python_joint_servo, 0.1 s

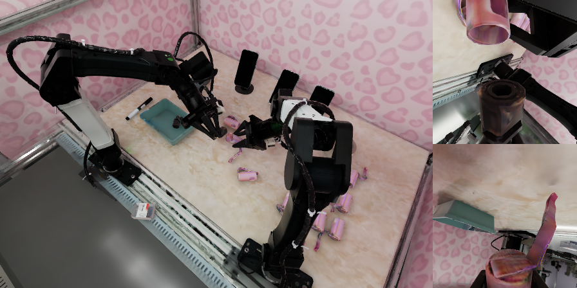R joints 27 107 75 -53 -49 78, 259 -33 104, -29 71 -65, -79 -55 -25, 31. L joints -36 85 64 -41 55 -66, 187 4 190, -26 -82 -51, 41 -57 71, 13. Camera -169 -224 733, 49 31 -81, 53 -84 0
right.servo_j([0.468, 1.860, 1.305, -0.919, -0.862, 1.359])
right.gripper.move(0.031)
left.servo_j([-0.626, 1.484, 1.111, -0.721, 0.953, -1.158])
left.gripper.move(0.013)

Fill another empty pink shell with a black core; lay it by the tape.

right.servo_j([0.488, 1.803, 1.293, -0.908, -0.884, 1.410])
right.gripper.move(0.000)
left.servo_j([-0.636, 1.479, 1.105, -0.693, 0.961, -1.174])
left.gripper.move(0.000)
